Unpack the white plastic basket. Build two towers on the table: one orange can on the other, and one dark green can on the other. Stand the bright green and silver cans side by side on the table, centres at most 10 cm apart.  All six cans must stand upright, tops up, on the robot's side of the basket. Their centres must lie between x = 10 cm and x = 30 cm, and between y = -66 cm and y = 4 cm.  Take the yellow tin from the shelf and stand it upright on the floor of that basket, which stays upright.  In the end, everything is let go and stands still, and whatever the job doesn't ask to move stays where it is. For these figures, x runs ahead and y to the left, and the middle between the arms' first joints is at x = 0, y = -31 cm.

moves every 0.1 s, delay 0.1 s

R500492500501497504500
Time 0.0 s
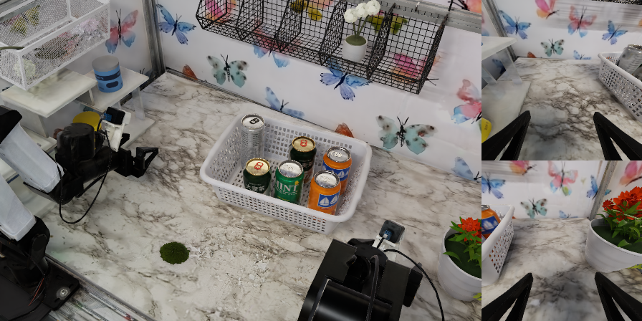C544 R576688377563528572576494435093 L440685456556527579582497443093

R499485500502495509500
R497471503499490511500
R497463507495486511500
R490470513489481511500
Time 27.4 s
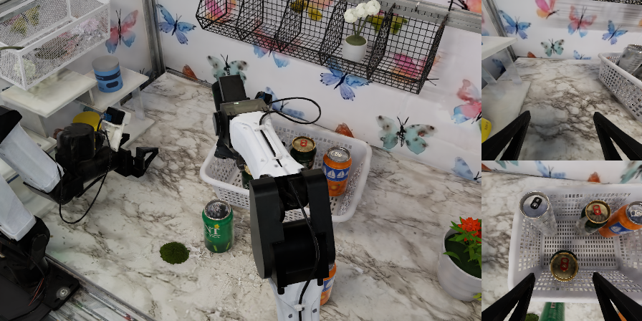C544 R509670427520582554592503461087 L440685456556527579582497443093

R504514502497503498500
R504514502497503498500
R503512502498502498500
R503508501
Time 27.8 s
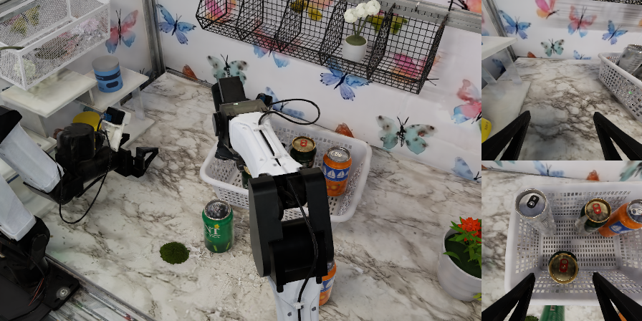C544 R509673428522583552591501459087 L440685456556527579582497443093

R502502501
hold
hold
hold
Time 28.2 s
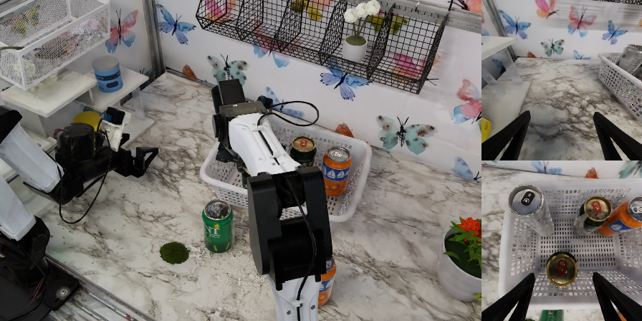C544 R510673428523583551591500459087 L440685456556527579582497443093

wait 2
R500511501
R500521503
R501534503
R502542504
R501540505
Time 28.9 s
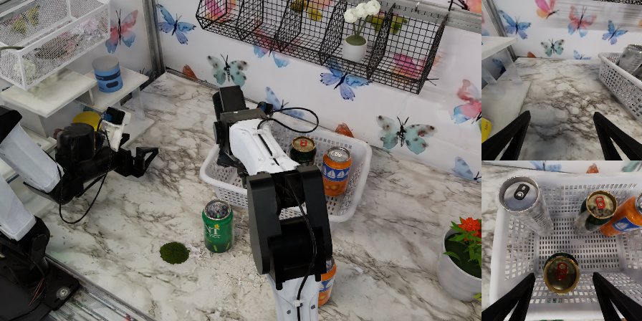C544 R510679428524583551591500458087 L440685456556527579582497443093

R500535506
R499520506
R498510504
R499504503501499501464
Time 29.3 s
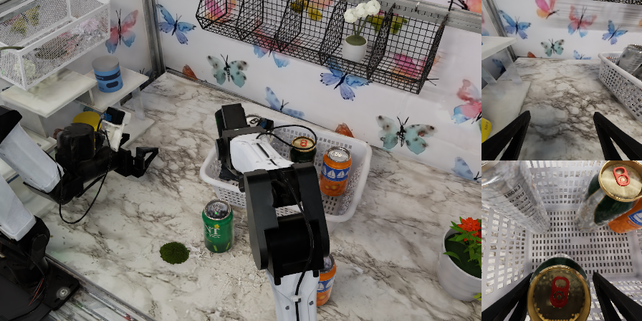C544 R511688429524583551591499458087 L440685456556527579582497443093

R499504500500498501464
R499505498499498500480
R499505497498498500486
R499505498499499500486
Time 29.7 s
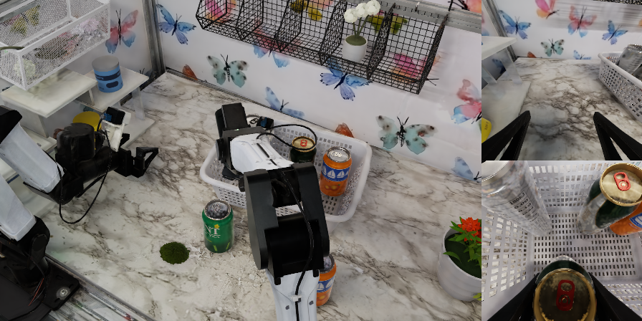C544 R511688430524582552591501458066 L440685456556527579582497443093

R499505498499499500486
R500495501
R502485504
R501465503498498500490
R500445502
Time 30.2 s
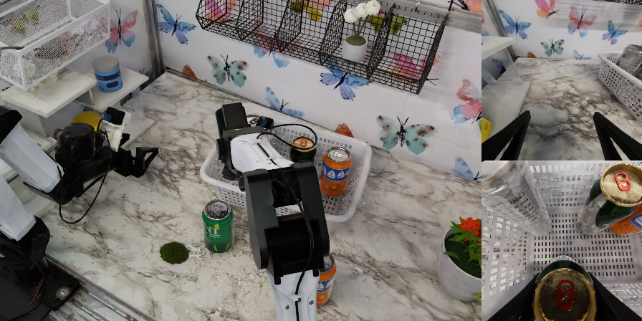C544 R511688430524583551591500458066 L440685456556527579582497443093

R497422499502497501490
R493408497504497501490
R494427495504497501490
R495427490503497500490
